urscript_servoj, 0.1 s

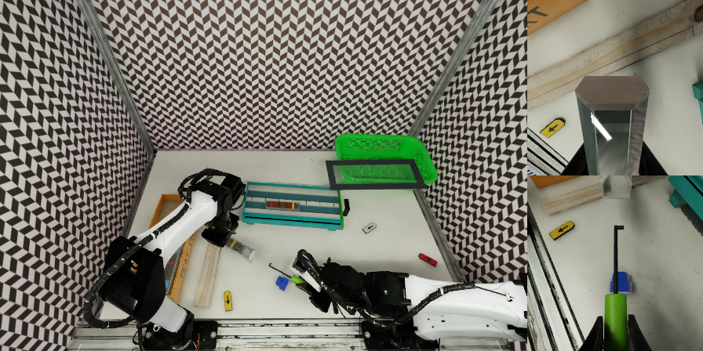R joints 74 57 31 -19 12 9, 109 -31 128, 37 61 -70, 87 -50 2, 18. L joints -26 87 68 -70 -2 -87, 241 198 127, 3 3 -100, 87 -49 1, 37. Camera -129 80 883, 63 -1 -77, -1 -100 1
servoj([1.2981, 1.0002, 0.5452, -0.3285, 0.2030, 0.1518]) # right
rq_move(207) # right
servoj([-0.4505, 1.5155, 1.1861, -1.2167, -0.0388, -1.5187]) # left
rq_move(154) # left

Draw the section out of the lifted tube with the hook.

servoj([1.2973, 0.9750, 0.5823, -0.3497, 0.2012, 0.1512]) # right
rq_move(250) # right
servoj([-0.4537, 1.5146, 1.1853, -1.2145, -0.0309, -1.5158]) # left
rq_move(187) # left
